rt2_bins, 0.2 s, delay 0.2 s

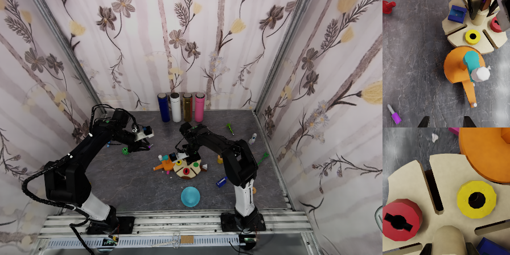R 285 -50 80, -10 24 -97, 92 39 0, 29. L 320 155 181, 11 -63 -77, -98 -18 1, 30. Camera -141 -59 877, 64 -1 -77, -2 -100 0

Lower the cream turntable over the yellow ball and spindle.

0 128 128 127 128 128 128 255 128 128 128 128 128 128 180
